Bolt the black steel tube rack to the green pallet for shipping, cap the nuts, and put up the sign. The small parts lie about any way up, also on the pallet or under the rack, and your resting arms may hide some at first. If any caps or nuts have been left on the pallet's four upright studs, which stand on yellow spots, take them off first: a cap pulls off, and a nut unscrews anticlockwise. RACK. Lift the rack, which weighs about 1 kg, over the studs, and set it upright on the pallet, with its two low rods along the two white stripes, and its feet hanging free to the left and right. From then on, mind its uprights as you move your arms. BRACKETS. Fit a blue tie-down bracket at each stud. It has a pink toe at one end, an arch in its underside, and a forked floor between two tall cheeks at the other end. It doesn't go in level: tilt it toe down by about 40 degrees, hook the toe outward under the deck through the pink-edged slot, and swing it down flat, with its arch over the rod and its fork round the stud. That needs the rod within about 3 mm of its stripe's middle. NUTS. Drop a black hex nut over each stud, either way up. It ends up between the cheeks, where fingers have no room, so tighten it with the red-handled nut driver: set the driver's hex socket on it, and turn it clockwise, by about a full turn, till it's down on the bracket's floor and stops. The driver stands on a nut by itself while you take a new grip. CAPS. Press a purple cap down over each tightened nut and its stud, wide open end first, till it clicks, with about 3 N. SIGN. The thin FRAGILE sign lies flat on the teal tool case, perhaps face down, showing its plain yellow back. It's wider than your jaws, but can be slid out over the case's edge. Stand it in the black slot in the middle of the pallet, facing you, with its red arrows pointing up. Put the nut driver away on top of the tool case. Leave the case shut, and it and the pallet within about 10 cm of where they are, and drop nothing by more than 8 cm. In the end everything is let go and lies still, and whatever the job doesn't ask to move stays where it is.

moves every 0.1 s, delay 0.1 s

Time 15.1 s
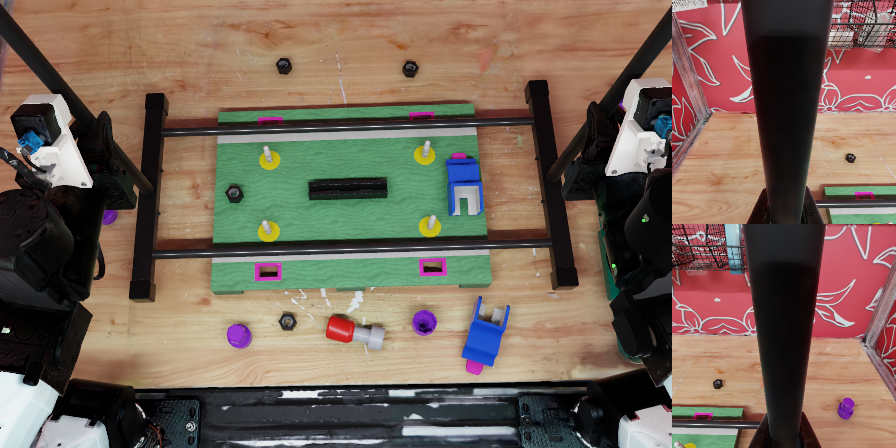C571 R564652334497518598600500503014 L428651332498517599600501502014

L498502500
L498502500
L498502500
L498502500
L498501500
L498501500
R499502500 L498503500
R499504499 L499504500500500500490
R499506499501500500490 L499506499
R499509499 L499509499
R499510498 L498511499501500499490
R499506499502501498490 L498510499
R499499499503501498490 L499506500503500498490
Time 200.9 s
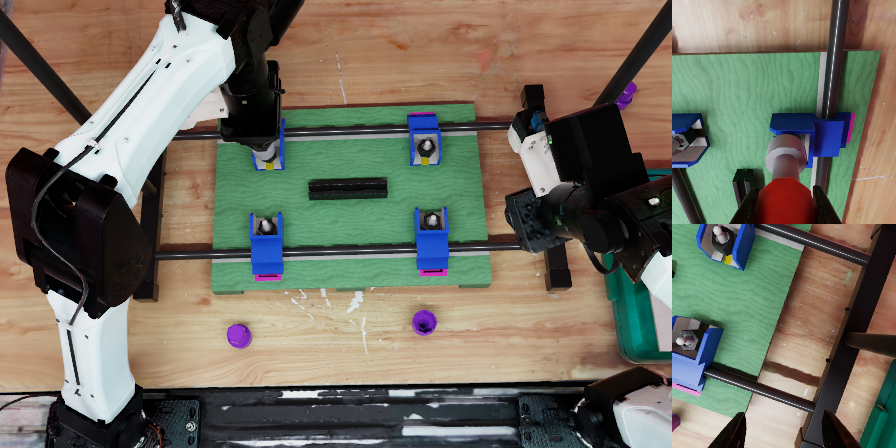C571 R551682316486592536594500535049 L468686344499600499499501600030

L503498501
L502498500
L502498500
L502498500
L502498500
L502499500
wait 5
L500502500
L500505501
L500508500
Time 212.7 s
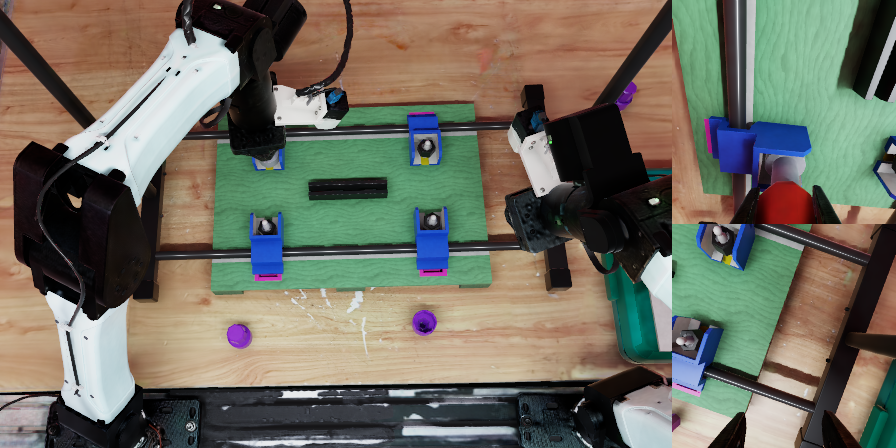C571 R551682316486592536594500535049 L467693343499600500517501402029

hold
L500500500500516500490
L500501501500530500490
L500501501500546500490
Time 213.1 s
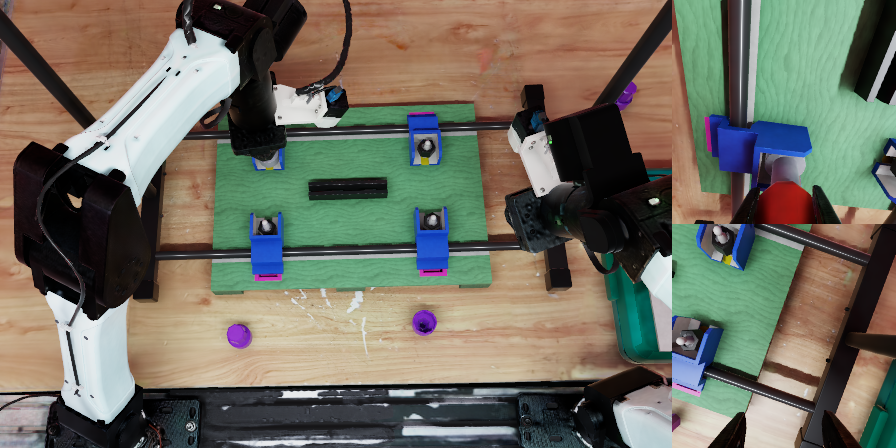C571 R551682316486592536594500535049 L467693343499600501514501401029

L500500500500500500490
L500500500500500500490
hold
hold
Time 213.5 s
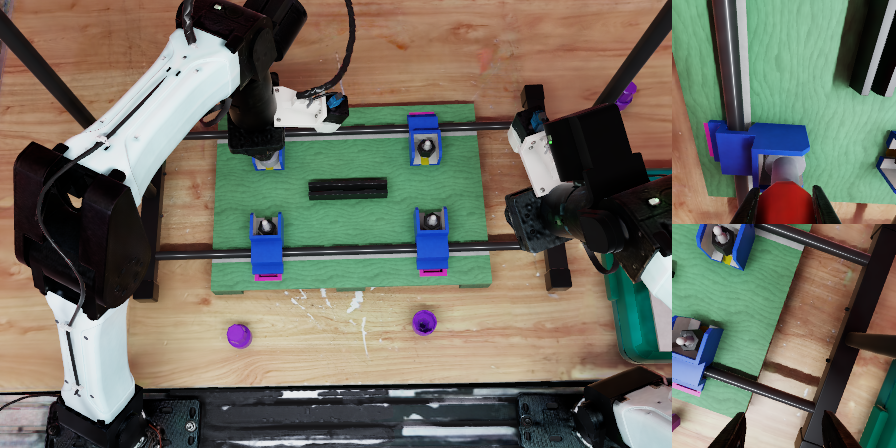C571 R551682316486592536594500535049 L467693343499600501509501400029

hold
L500499500500497500490
L499498499499493500490
L498490497499493500490
L498482495498494501490
L497473494497495501490
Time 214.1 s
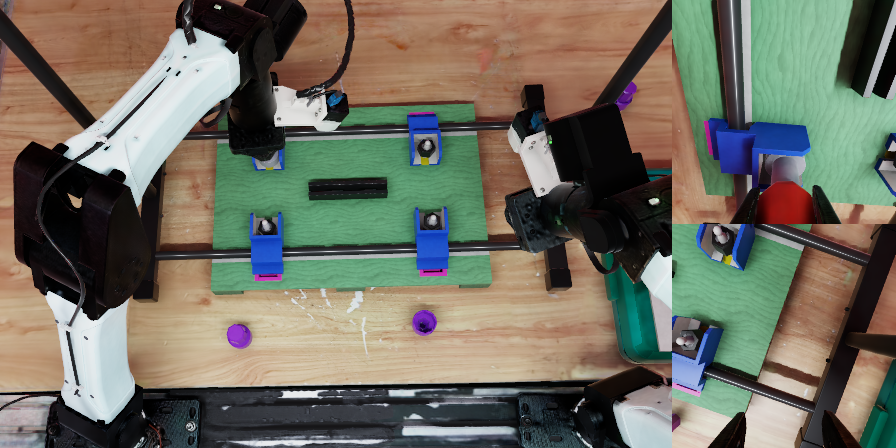C571 R551682316486592536594500535049 L467692343499600501513501401029

L496466493497497501490
L498466494497498501490
L499468495498498500490
L507475489498501500490
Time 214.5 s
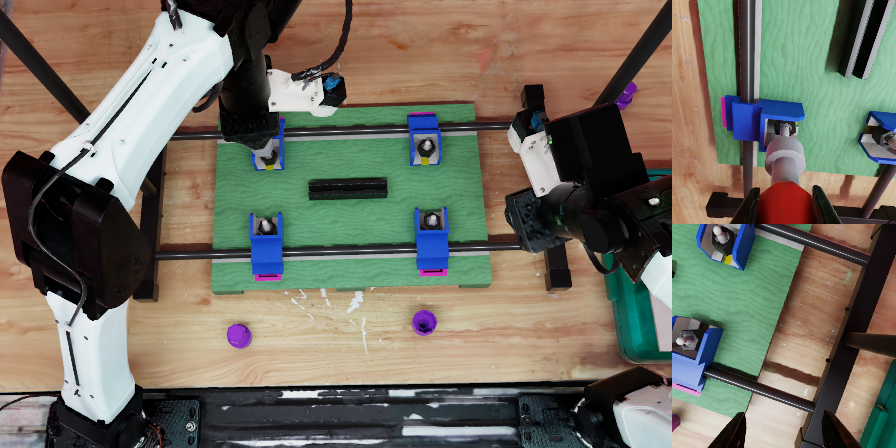C571 R551682316486592536594500535049 L466680343497600502514502401029

L514484481497504500490
L526497462496511501490
L538503446496517500490
L544509432498522498490
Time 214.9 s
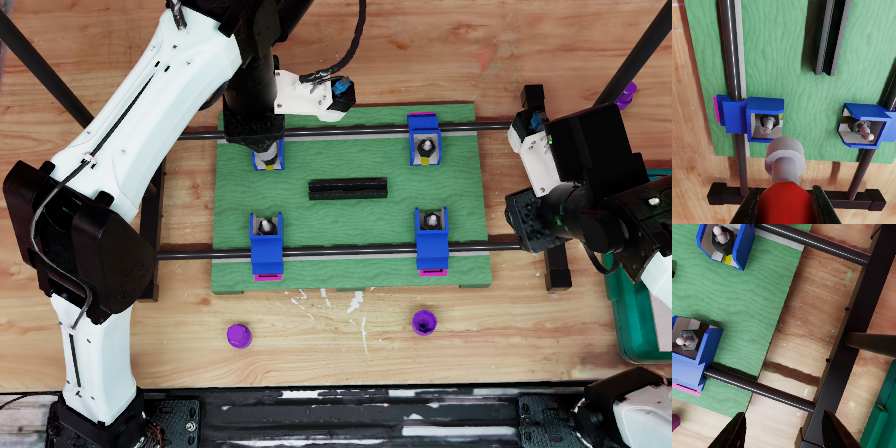C571 R551682316486592536594500535049 L471679333493600497504497400029

L548509431501524495490
L550511434505525491490
L552514438506525488490
L549521442505525486490
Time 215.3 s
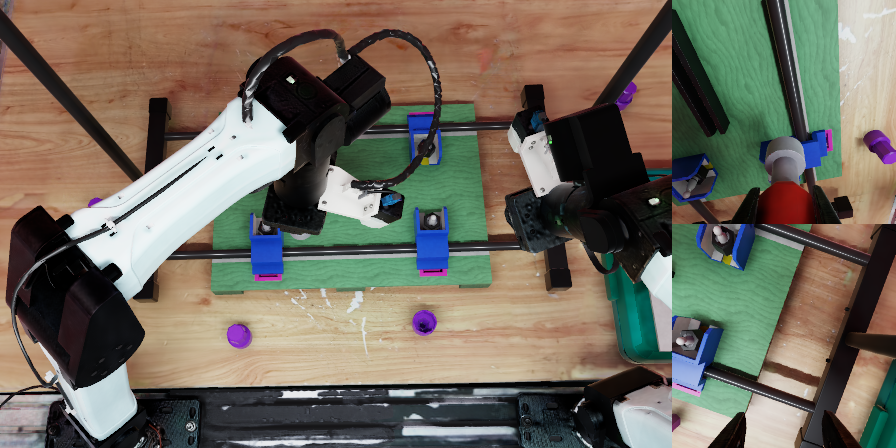C571 R551682316486592536594500535049 L482683310491600497479495402029

L546524446505524486490
L535528461503518488490
L526529474502512490490
L518525489500505491490
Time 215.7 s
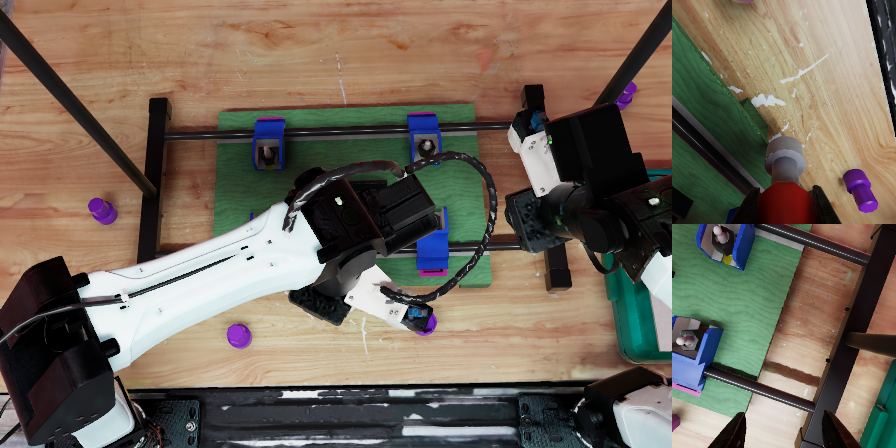C571 R551682316486592536594500535049 L491693291494600501454498411029

L514521496500502492490
L513516499500501493490
L512515499499501494490
L511510500499501495490
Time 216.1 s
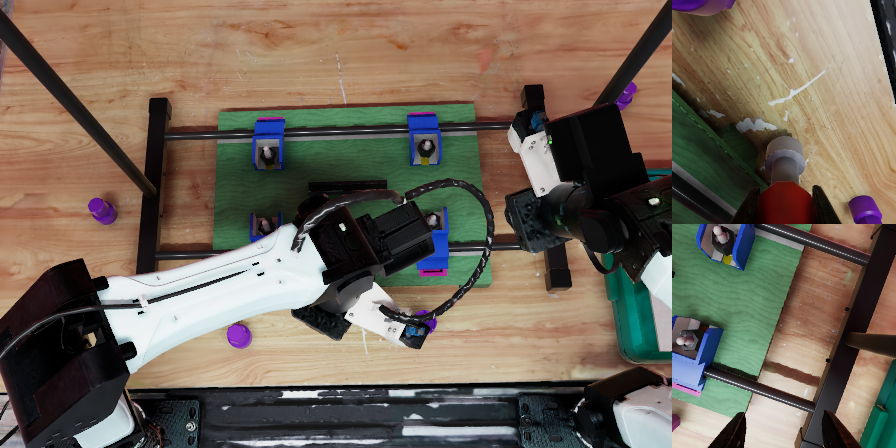C571 R551682316486592536594500535049 L491700290495600501452499412029

L510507499499501495490
L510505499498501496490
L508504498498500496490
L508503498498500496490
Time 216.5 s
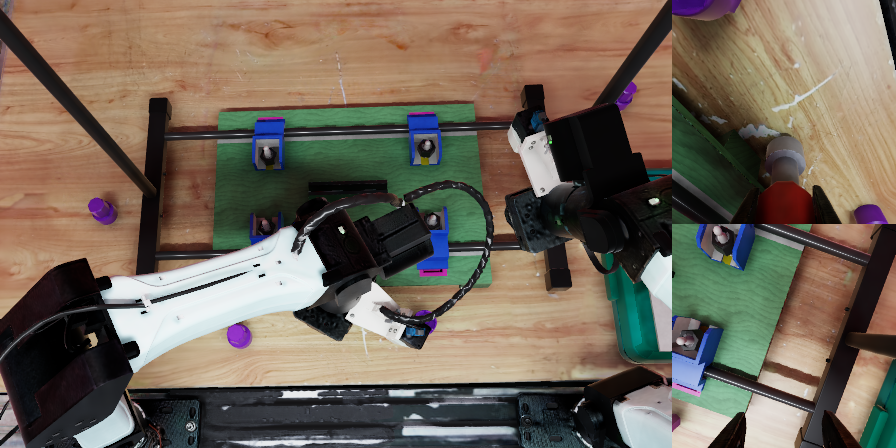C571 R551682316486592536594500535049 L492701290497600502452500412030

L508503498498501497490
L507503498498501497490
L505503498
L503502498
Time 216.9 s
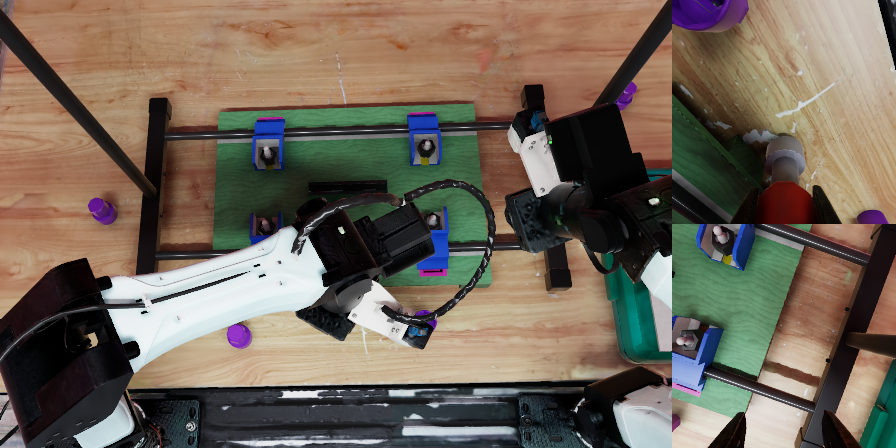C571 R551682316486592536594500535049 L493701290500600502452501412030

L501502498
L499502499
hold
hold
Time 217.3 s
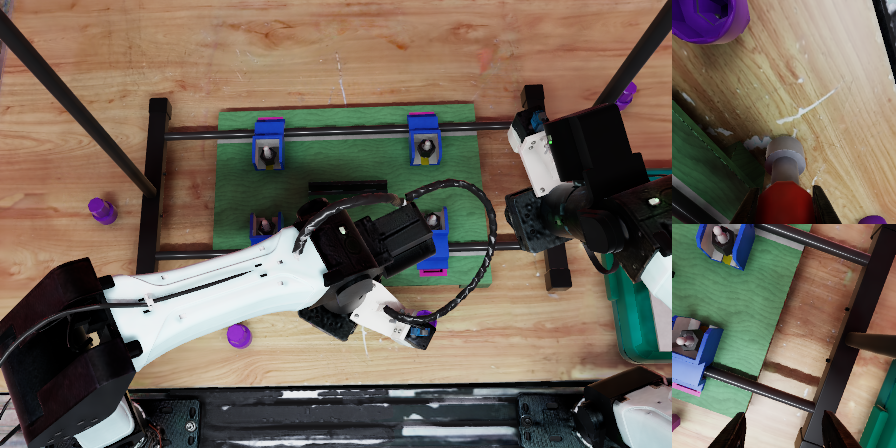C571 R551682316486592536594500535049 L494702290501600501451501413030

hold
hold
hold
L500500500500500500520
L500500500500500500520
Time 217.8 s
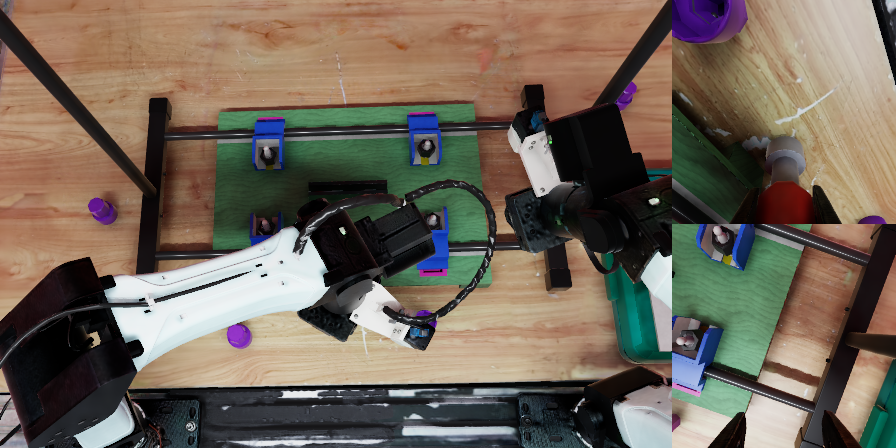C571 R551682316486592536594500535049 L494702290500600501451501413033

L500500500500500500516
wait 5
L496491498499500502500
L492482496498500504500
L491468496498500504500
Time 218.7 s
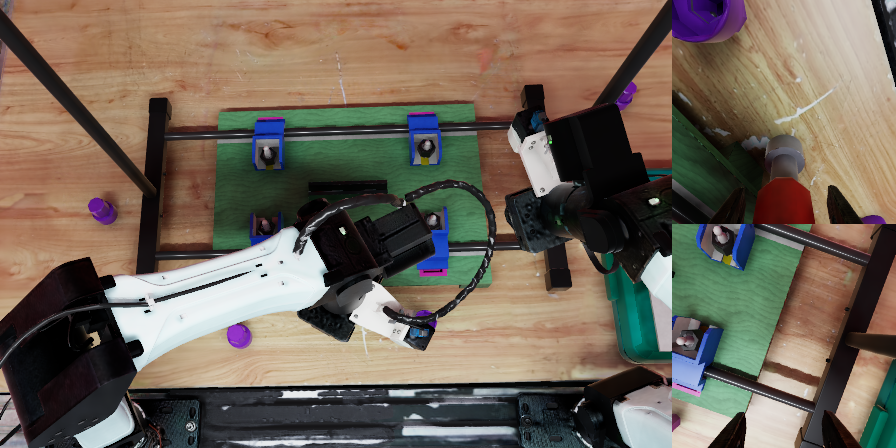C571 R551682316486592536594500535049 L493702289499600500451500413049

L493454497499499503500
L494449502500498501500
L492449505500496499500
R495500497499493498500 L476458518500489500500
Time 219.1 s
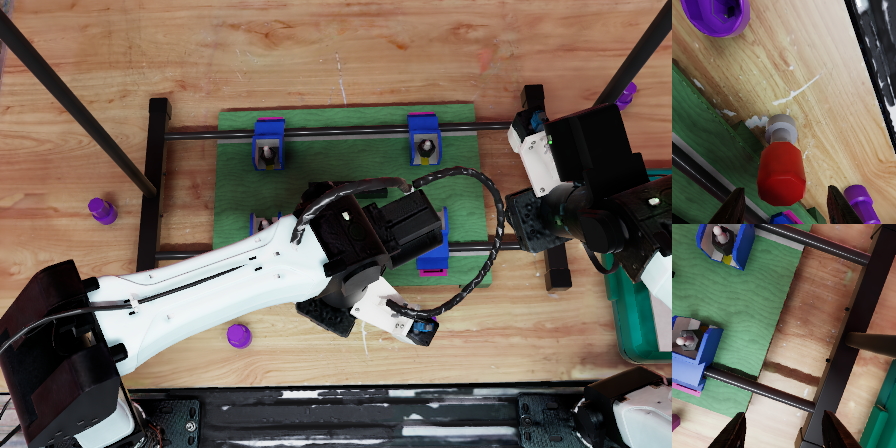C571 R551682316486592536594500535049 L493691290497600499451498413049

R491500493498486495500 L461467532499482500500
R479499487495470491500 L442476546499473501500
R468498482492457487500 L433481552500469501500
R460495480492448485500 L429485552501467500500
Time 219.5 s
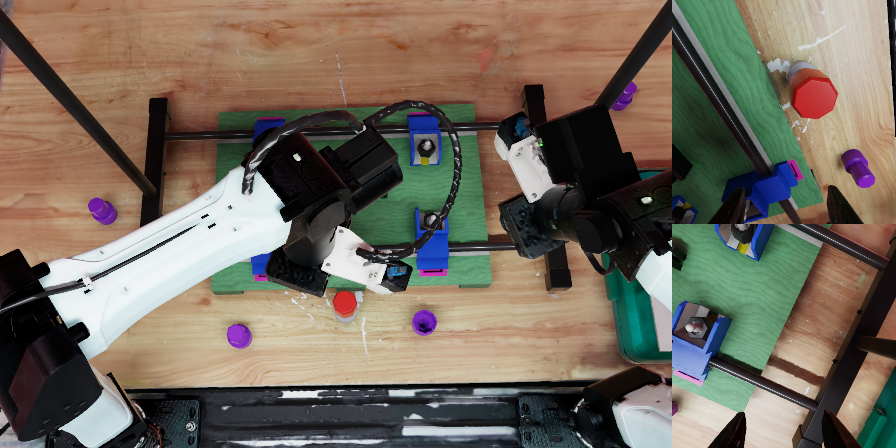C571 R547682314486594532587497549049 L482686301497600497471496404049

R458495476492444484500 L426489550502466500500
R459495474492442485500 L430493544503469499500
R460495473492441485500 L435493540504471499500
R460496473493441486500 L452493529505479499500
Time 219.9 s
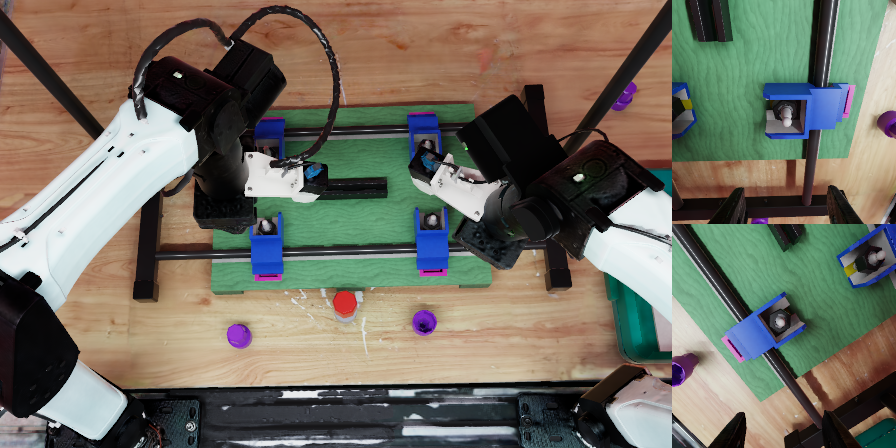C571 R533680309486597519548490587049 L458684318498600496508496400049

R460495471493440487500 L468492522505485499500
R460496470494440488500 L485492512505493499500
R460496470494440488500 L493492507504496500500
R459498469495440489500 L496492506504498500500
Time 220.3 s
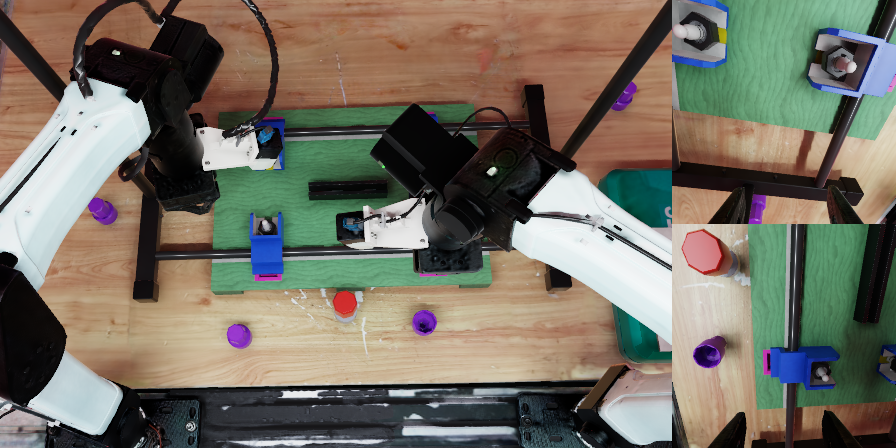C571 R516678302490599509482490598049 L448684323499600497523497403049

R459499469495439490500 L497492505504498500500
R460502469496441491500 L497492505504498500500
R461504470497443491500 L496492505504498500500
R470514475498456493500 L497492504503498500500
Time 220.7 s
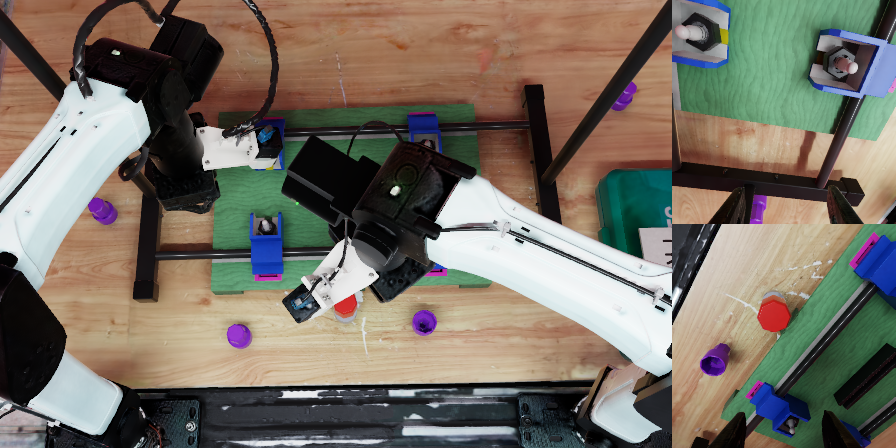C571 R500677295493600504430492571049 L448684324500600497523498403049

R479523481498468494500 L497492504503498500500
R495530487498482494500 L499493503503499500500
R502533492497490495500 L499495502
R505527493497494495500 L499497501
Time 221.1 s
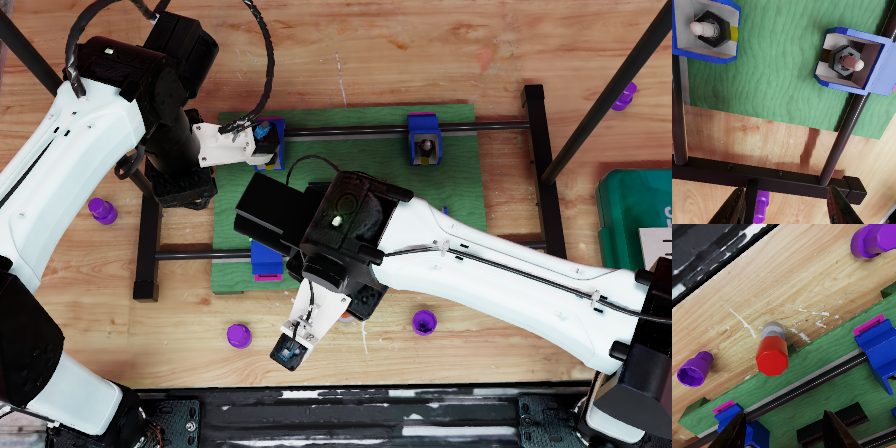C571 R495683291495600502415495552049 L447683324500600500524500403049

R503517495498496496500
R501510496498497497500
R503508495498498496500
R504509494498498496500
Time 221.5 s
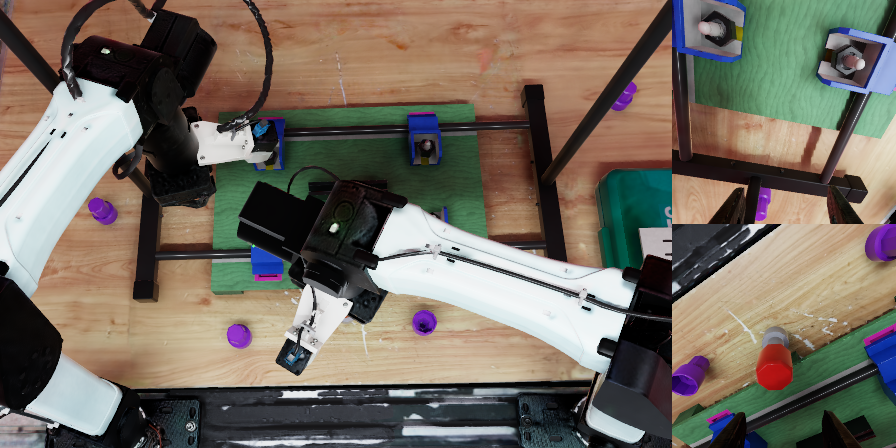C571 R494685291495600502414494551049 L447682325500600501524501403049

R505508494498498495500
R505508494498498496500
R504506495498499496500
R505503497498500497500
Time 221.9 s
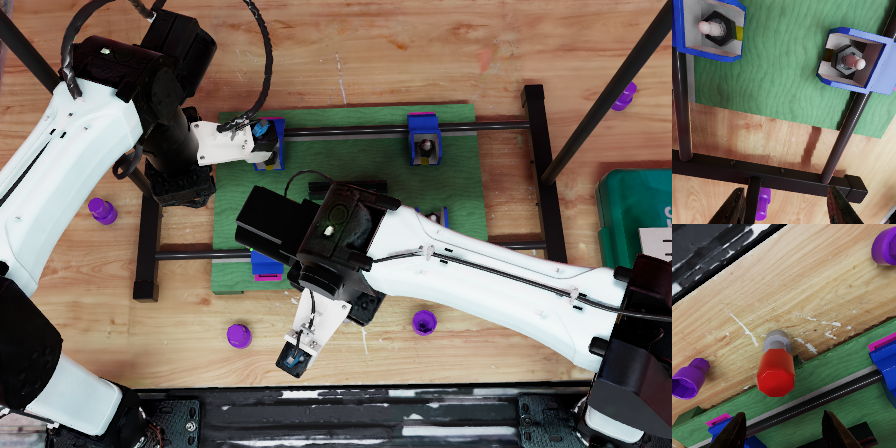C571 R495687290497600502413497550049 L447682325500600501524501403049

R503501498
R502499498
R501498499
hold
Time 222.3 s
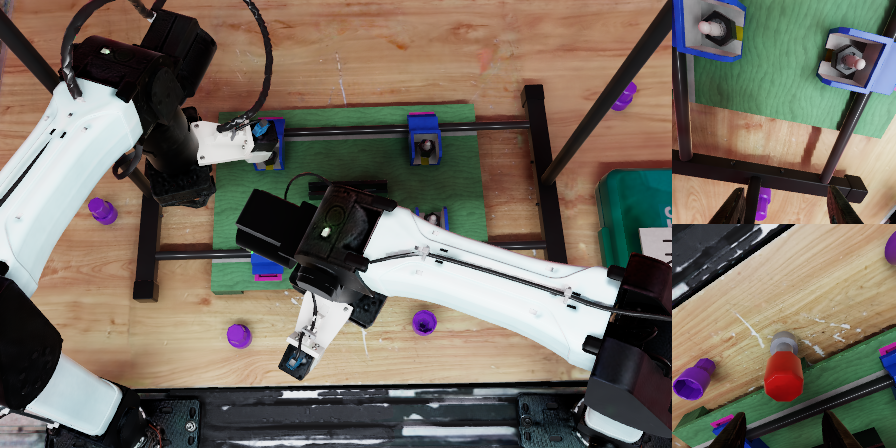C571 R496688289499600500413499550049 L447682325500600501524501403049

hold
R499498500
R498498500
R498499500
R498499501
R498499500
R498499500
R498499501
R498499501
hold
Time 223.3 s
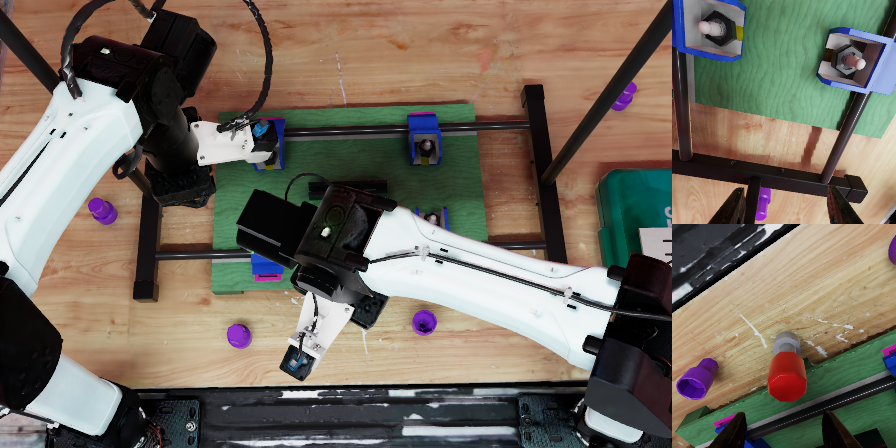C571 R496687289500600500413500550049 L447682325500600501524501403049

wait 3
R498507500501500501500
R495514500501501502500
R496522499
R499529498
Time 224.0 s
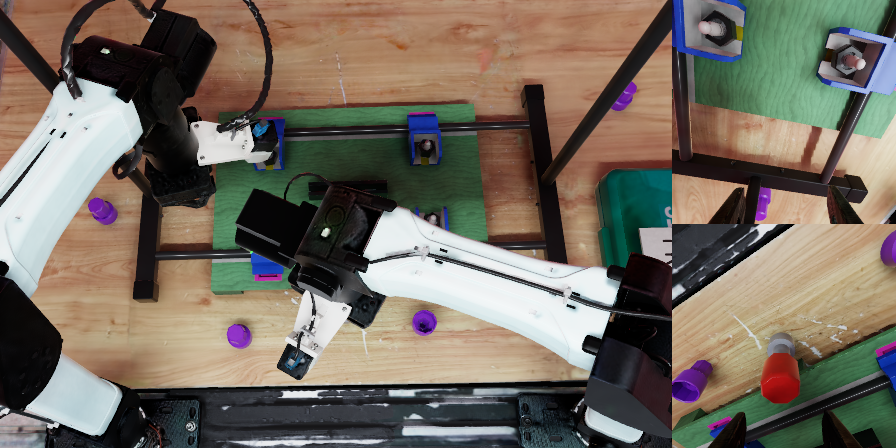C571 R495689290498600501413498550049 L447682325500600501524501403049

R501528497
R501525498500500499500
R500517498
R499511499
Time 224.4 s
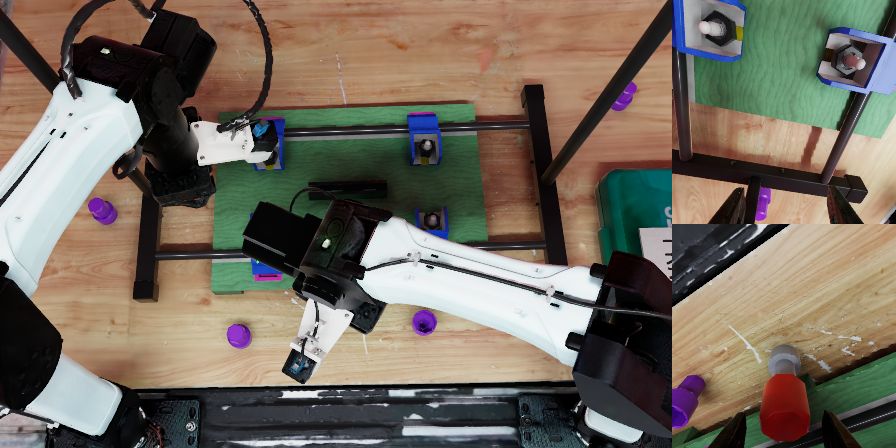C571 R495695289498600500413498550049 L447682325500600501524501403049

R501508498500500499469
R502507498500501499469
R503507498500501499483
R503507498500501499489
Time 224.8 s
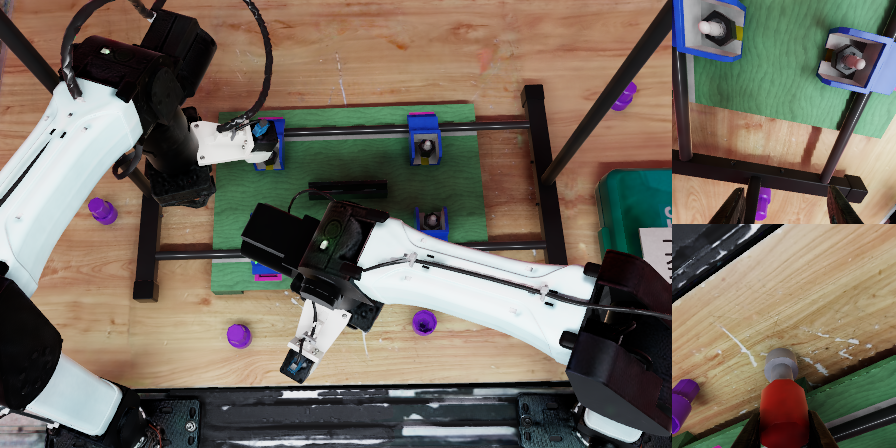C571 R495696289498600501413498550030 L447682325500600501524501403049

R503507498500500499489
R503507498500500499489
R503506498
R503507498
R506499497499500497490
R509491495498500496490
R512477496498499495490
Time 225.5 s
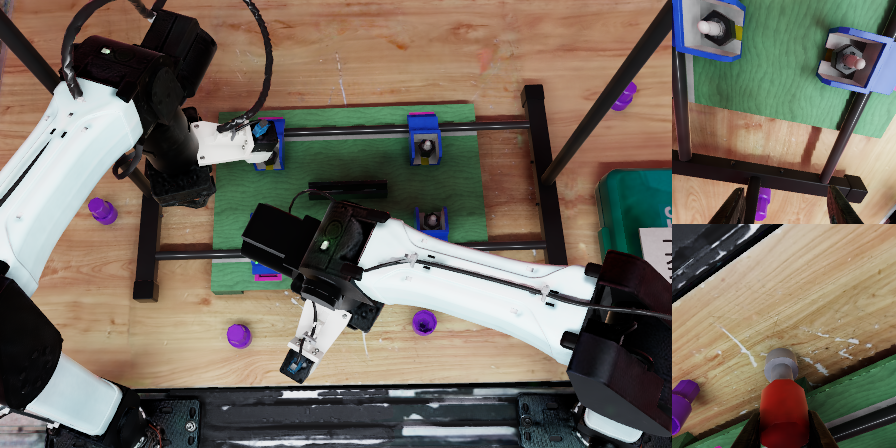C571 R495696289498600501413498550030 L447682325500600501524501403049

R515464498498498494490
R521456512498496496490
R531455524498493497490
R548458540498492498490
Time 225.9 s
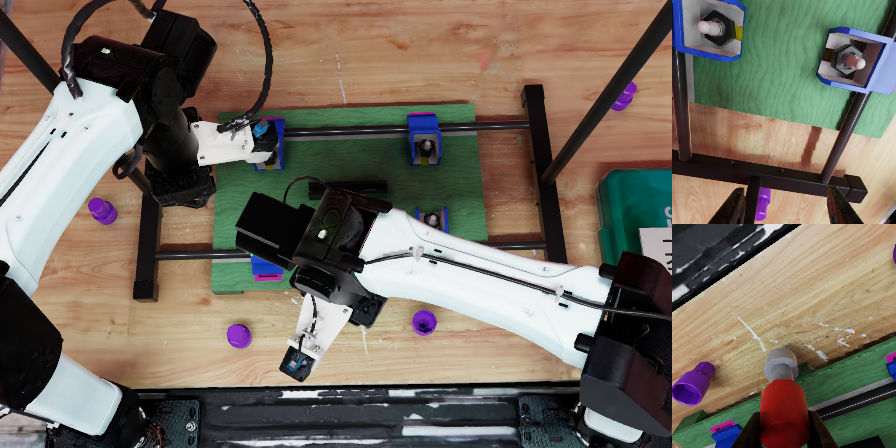C571 R497687292501600499412501548030 L447682325500600501524501403049

R558458550499491499490
R561459552501490502490
R559461549503490503490
R549473537503491503490
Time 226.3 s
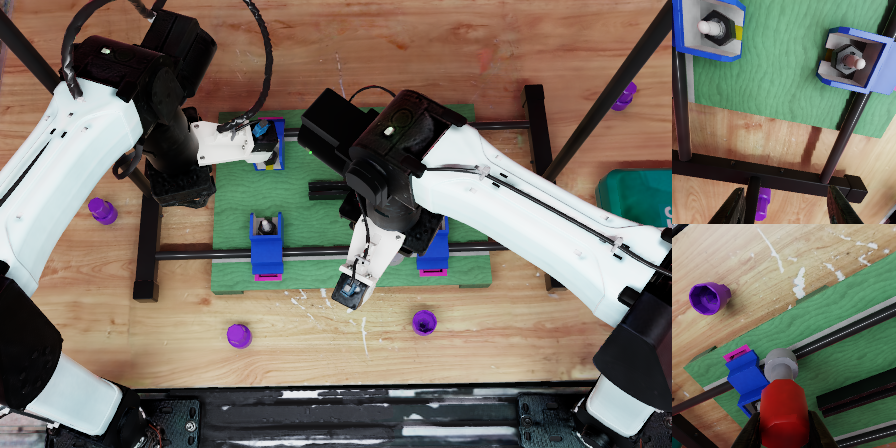C571 R514679311501600498412502547030 L447682325500600501524501403049

R538484528503493502490
R524496514502494501490
R515503504502495501490
R509503499502496501490
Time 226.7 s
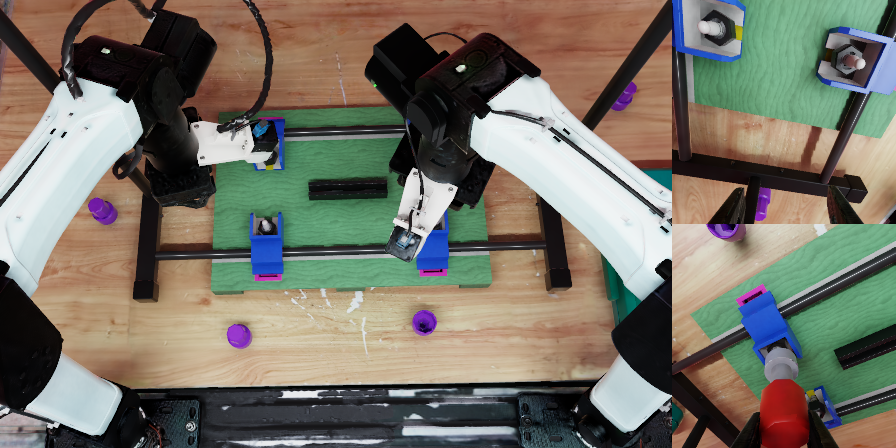C571 R523678318500600498411501545030 L447682325500600501524501403049

R506497500503497501490
R503490502504498502490
R503491501503498501490
R504491500503498501490
